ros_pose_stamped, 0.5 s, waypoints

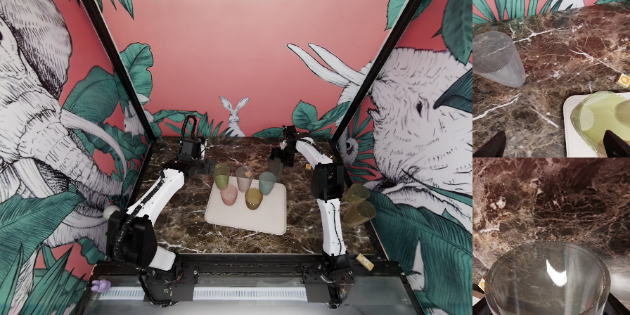R 514 -166 57, 17 30 -94, -18 -93 -33, 79. L 399 205 195, 67 -14 -73, -21 -98 0, 89. Camera -127 64 882, 63 -1 -77, 0 -100 1
right_pose: {position: {x: 0.5141, y: -0.1661, z: 0.0574}, orientation: {x: -0.979, y: 0.101, z: -0.069, w: 0.160}}
right_gripper: {position: 0.0792}
left_pose: {position: {x: 0.3994, y: 0.2050, z: 0.1952}, orientation: {x: 0.926, y: -0.096, z: 0.364, w: 0.040}}
left_gripper: {position: 0.0894}

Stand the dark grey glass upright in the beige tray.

right_pose: {position: {x: 0.5024, y: -0.1856, z: 0.1276}, orientation: {x: -0.980, y: 0.095, z: -0.084, w: 0.156}}
right_gripper: {position: 0.0726}
left_pose: {position: {x: 0.4258, y: 0.2302, z: 0.1913}, orientation: {x: 0.931, y: -0.067, z: 0.357, w: 0.028}}
left_gripper: {position: 0.0906}
